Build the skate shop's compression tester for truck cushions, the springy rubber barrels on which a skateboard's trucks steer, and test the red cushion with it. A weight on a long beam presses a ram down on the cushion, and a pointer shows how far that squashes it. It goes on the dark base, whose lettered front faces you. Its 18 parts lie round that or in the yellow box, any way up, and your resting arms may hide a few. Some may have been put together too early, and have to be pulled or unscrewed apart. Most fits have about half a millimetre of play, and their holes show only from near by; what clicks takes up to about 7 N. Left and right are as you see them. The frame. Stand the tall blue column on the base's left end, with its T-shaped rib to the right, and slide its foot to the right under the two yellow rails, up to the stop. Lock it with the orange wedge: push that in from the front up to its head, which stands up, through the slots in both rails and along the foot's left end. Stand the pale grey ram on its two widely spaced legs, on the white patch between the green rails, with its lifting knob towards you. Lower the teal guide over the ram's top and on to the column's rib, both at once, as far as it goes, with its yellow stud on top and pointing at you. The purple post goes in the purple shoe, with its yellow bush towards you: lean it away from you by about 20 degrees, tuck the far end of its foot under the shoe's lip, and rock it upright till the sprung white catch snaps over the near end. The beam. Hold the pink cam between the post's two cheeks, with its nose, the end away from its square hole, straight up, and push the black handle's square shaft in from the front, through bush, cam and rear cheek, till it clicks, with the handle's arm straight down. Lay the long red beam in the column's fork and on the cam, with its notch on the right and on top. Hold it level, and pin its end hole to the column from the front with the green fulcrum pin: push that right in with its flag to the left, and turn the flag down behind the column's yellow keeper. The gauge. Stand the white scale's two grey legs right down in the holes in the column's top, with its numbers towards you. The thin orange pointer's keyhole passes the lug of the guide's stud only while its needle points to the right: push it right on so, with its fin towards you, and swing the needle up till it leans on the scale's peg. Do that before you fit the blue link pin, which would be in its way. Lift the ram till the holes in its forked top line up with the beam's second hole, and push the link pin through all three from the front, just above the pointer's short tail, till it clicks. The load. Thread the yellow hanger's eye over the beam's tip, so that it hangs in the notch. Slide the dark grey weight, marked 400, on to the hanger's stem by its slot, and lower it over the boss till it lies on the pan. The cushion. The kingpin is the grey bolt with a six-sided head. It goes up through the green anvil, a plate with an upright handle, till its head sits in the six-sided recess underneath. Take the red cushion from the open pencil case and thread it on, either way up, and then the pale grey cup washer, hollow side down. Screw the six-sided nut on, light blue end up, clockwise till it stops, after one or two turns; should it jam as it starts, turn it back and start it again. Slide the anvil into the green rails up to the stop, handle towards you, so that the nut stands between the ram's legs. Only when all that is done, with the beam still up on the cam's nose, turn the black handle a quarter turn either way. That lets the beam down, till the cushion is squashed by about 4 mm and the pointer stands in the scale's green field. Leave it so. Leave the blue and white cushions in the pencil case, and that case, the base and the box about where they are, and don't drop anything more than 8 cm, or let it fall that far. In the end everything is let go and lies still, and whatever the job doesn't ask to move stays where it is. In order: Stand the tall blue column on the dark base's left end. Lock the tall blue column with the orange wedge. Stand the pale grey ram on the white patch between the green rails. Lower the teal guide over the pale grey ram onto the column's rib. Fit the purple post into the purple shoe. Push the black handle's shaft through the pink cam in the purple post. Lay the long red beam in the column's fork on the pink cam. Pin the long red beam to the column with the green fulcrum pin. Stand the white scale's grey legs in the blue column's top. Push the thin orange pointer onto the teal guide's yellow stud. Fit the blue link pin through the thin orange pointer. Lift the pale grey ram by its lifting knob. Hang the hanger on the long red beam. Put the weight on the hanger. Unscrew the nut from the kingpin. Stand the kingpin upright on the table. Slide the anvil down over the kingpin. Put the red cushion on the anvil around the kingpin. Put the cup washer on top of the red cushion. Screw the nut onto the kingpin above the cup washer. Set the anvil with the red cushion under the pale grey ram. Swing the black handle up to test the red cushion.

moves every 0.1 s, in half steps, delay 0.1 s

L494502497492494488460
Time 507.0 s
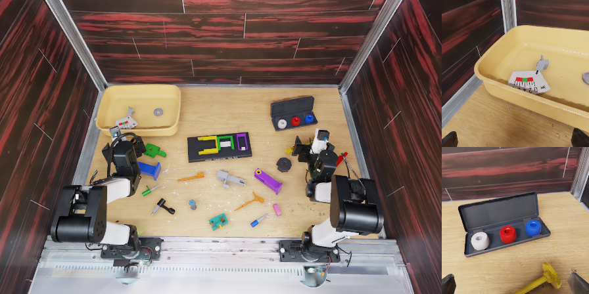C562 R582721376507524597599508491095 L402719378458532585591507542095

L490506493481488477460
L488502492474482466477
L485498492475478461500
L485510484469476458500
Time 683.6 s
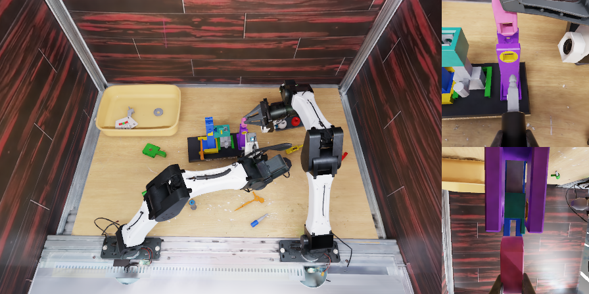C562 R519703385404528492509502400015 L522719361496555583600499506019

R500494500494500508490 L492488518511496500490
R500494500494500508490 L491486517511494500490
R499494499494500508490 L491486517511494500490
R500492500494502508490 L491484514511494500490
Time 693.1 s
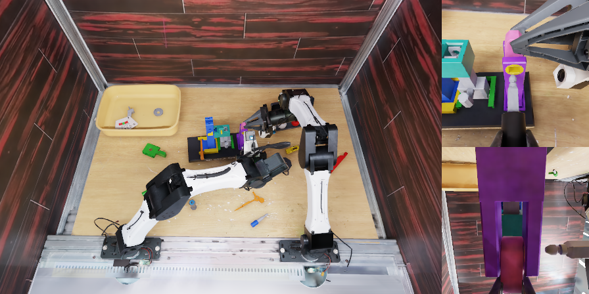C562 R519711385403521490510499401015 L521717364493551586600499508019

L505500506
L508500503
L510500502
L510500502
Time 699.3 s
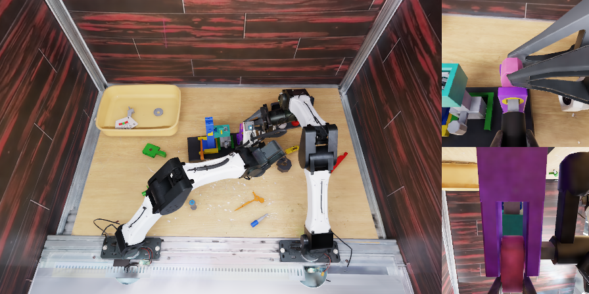C562 R519711385403521490510499401023 L521718373493551586600499509019

hold
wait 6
R507498502 L500500500500500500507
R513496502
R514496501
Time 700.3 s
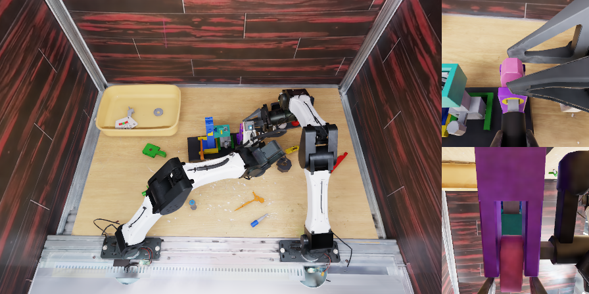C562 R519710385403521490510499401030 L521718373493551586600499509019

R518500502
R521506502
R520508501
R521508499
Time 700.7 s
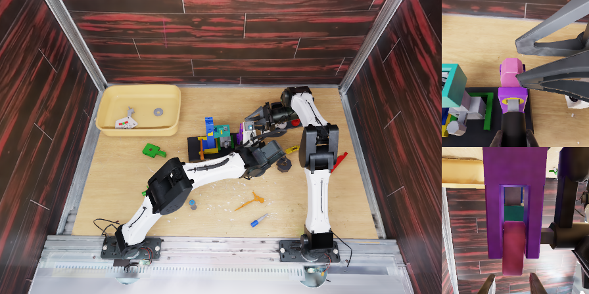C562 R521708386403520490510500401030 L521718373493551586600499509020

R520506498
R520504495493500498500
R520502490487500498500
R520502490487498498500
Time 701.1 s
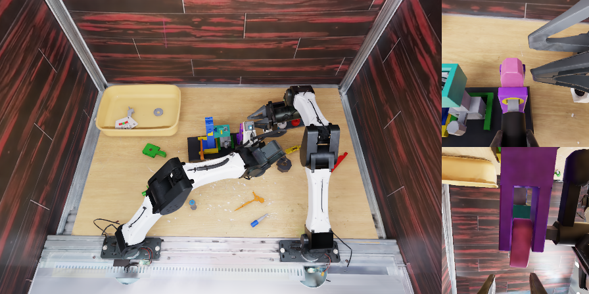C562 R524708387402520492509505401030 L521718373493551586600499509020

R519502488486502497500
R515502486486502497500
R511502485486500497500
R506502483486500497500
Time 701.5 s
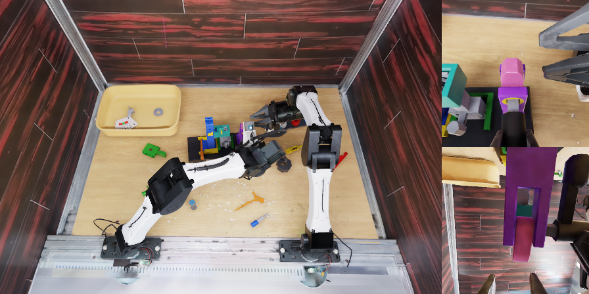C562 R526708388402520493508505400030 L521718373493551586600499509020

R505500485486498497500
R505500485486498497500
R505498485487498495500
R505498485487498495500
R503498486487498498500
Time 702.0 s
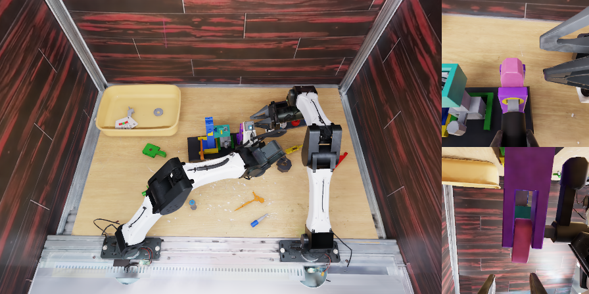C562 R526709387402521493508505400030 L521718373493551586600499509020

R502496485487500498500
R501494486486500499500
R501494486486500499500
R499492487486500499500
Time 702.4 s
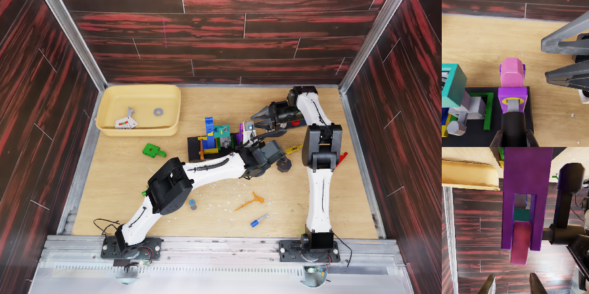C562 R526710387403522493508505400030 L521718373493551586600499509020

R499492487487500501500
R499492487487500501500
R499490487487500501500
R499490487487500501500
R499492487487500501500
R499490487487500501500
R499492487487500501500
R499492487487500501500
R499492487487500501500
R499492487487500501500
R499492487486500499500
R499492487486500499500
R499492487484500501500
R499492487484500501500 L500498506500500506500
R499492487486500499500 L497498511500500511500
R501492486484500501500 L495498513500500511500
R501494486484500501500 L495498515499500514500
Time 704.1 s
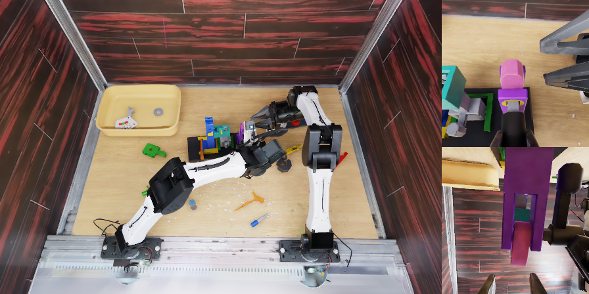C562 R526709387403522493508505400030 L521718374492551585600501509020

R501494486484500501500 L495498515499500517500
R501494486484500501500 L494498517499500517500
R501492486484500501500 L495498515501500510500
R501492486484500501500 L495498513
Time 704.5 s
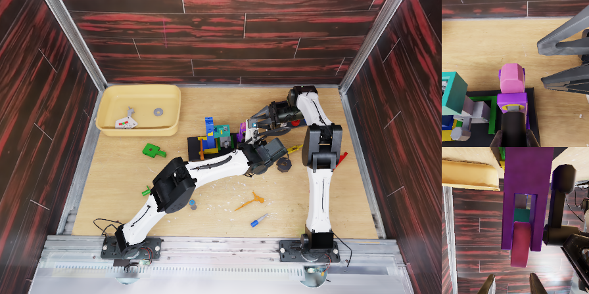C562 R526709387403522493508505400030 L521718375489552585599508508020

R501494486484500501500 L494498517504498496500
R501494486484500501500 L491496519506496486500
R501494486484500501500 L489494524508496476500
R501494486484500501500 L488492525508496468500
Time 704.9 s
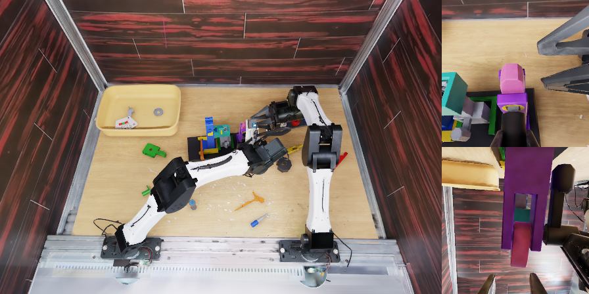C562 R526709387403522493508505401030 L521718375489551585599508508020

R501494486484500501500 L486492523505496471500
R501494486484500501500 L485490525504494475500
R499494484484500501500 L488490525503494489500
R501494486484500501500 L488490525501494501500
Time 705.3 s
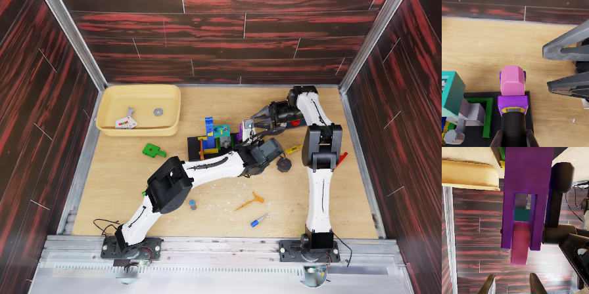C562 R526709387403522493508505401030 L521718375494550586600499508020

R501494486484500501500 L486490523501494501500
R501494486484500501500 L485490522501494501500
R499494484484500501500 L487490518503494500500
R499494484484500501500 L488490516504494499500
